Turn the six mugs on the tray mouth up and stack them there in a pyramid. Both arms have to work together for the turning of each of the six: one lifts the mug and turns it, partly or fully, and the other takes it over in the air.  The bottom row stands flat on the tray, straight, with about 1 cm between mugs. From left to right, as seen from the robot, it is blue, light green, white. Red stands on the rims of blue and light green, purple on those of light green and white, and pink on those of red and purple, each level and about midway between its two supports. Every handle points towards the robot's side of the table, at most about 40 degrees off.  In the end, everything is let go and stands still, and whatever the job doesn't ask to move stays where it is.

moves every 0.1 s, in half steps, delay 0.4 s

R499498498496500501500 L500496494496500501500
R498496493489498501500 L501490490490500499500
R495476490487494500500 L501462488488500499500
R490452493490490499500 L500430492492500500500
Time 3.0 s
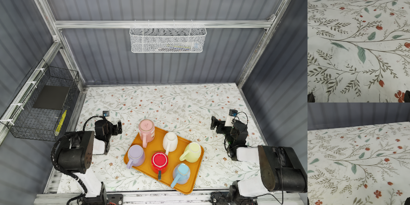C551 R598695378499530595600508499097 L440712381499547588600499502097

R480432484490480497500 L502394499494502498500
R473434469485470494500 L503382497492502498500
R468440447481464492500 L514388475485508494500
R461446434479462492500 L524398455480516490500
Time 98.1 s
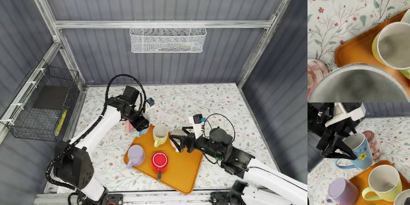C551 R528662336423527558563544564097 L490680361536589527560500420080

L504512507504500499490
L506524514509500496490
L508544517509500496490
L507552519511500497490
L509552519509500496490
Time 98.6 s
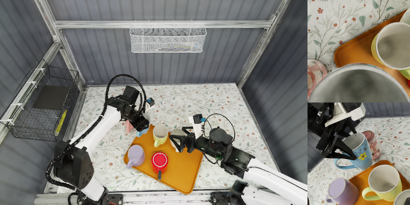C551 R528662336423527558563544564097 L490680361536589527560500420080

L509544519509500496490
L508526521509500496490
L508522521509500498490
L507522519507500498490
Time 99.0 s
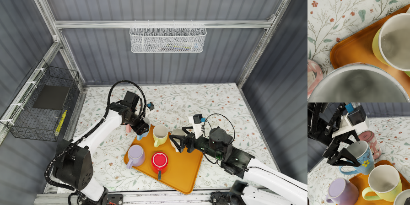C551 R528662336423527558563544564097 L490689360536589526560499420080

L506528514
L505524512
L505522512
L505522512
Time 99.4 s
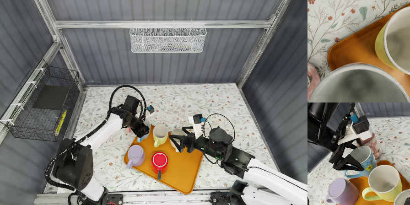C551 R528662336423527558563544564097 L490693360537589528560500420080

L504526509
L504524507
L502522507499500502490
L502522509
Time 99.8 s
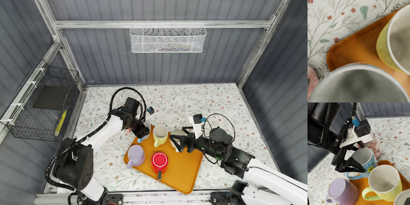C551 R528662336423527558563544564097 L490696361538588529560501420080

L504520509
L502520507
L502518509
L502518509
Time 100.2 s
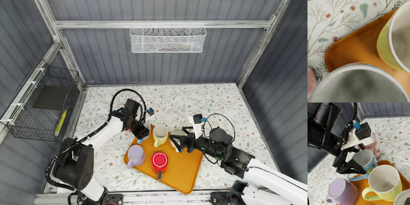C551 R528662336423527558563544564097 L490698360538588529560501420080

L504516509
L502518507
L502516507
L501512504
L501506502
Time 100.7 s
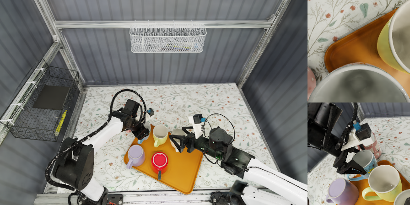C551 R528662336423527558563544564097 L490698360538588530560501420080

hold
hold
hold
hold
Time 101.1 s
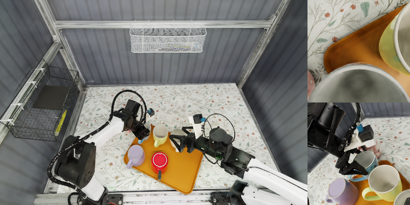C551 R528662336423527558563544564097 L490700361538588529560501420080

hold
L496508499497498503490
L496516499495498503490
L497518497493500504490
L499518498493500502490
L499512498495500503490
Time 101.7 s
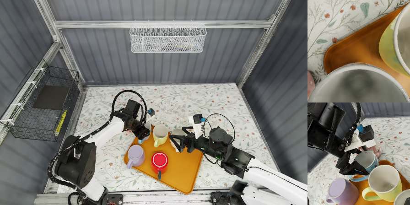C551 R528662336423527558563544564097 L491700361538588529559501420080

L499512498
L499512498
L499512498
L497512497495500503518
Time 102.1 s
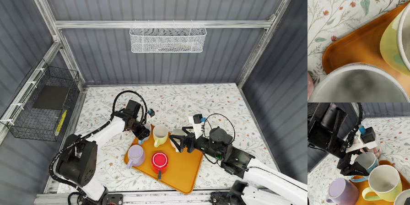C551 R528662336423527558563544564097 L491702361537589528559501420080

L499512498495500503518
L499512498495500503517
L497504497
L497494497
L497494497
L489480486498500501500
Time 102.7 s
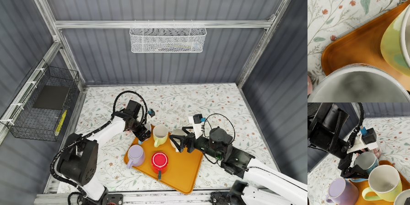C551 R528662336423527558563544564097 L491703361536589527559500420097

L481468478495500503500
L474446474
L471428471
L465418471501496498500
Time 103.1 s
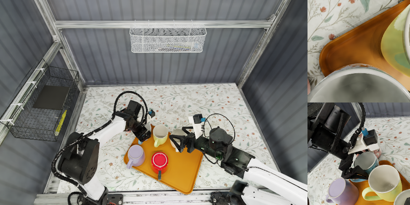C551 R528662336423527558563544564097 L491704361536590526559500419097

L461420468499494498500
L457436448496488499500
L456450431496482499500
L459468432496482499500
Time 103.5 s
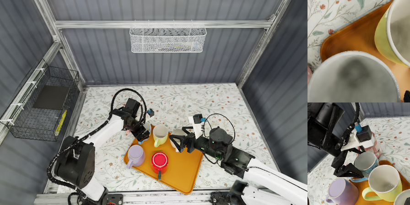C551 R528662336423527558563544564097 L488697358535590525559500419097

L458492421494476500500
L460512415491474502500
L459522405491470502500
L470516433494476500500
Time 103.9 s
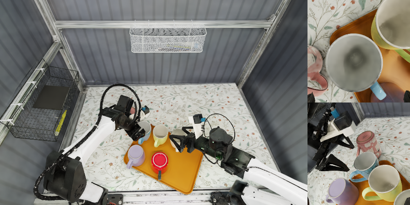C551 R528662336423527558563544564097 L483685353535589529562501422097

L475518434496476499500
L479526436496476501500
L479532427496476501500
L482520449498478499500
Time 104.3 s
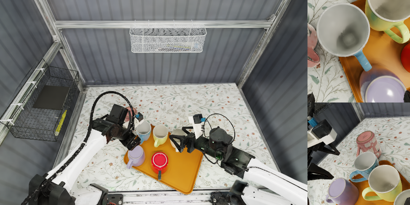C551 R528662336423527558563544564097 L478684340532589532569501428097

L484522462498480499500
L487530467496480501500
L491534466496484501500
L492526471498484499500
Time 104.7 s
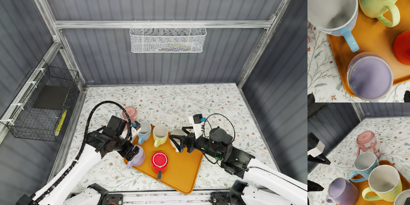C551 R528662336423527558563544564097 L476685330531589534574500433097

L492520479500486500500
L493522488500488500500
L495524490498490501500
L496528493498492501500
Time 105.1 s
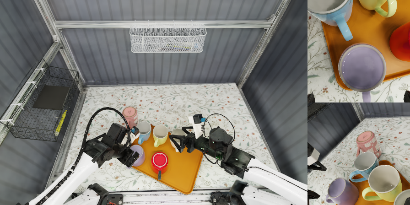C551 R528662336423527558563544564097 L476688325529589535577500437097

L500526494500494500500
L499522498500494500500
L498516499502494501500
L495510503502492499500
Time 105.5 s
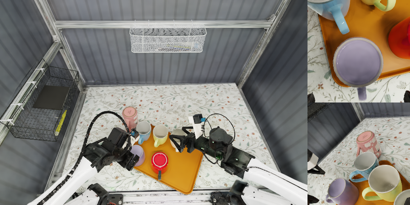C551 R528662336423527558563544564097 L476690322528589536579500438097

L496510501502494501500
L494510500500494500500
L494510500500494500500
L496508501
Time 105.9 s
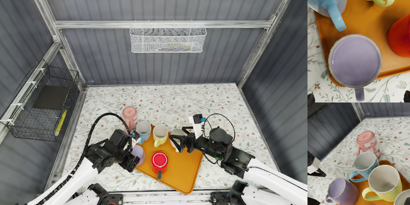C551 R528662336423527558563544564097 L477692321528590535579500438097

L498504501
hold
hold
hold
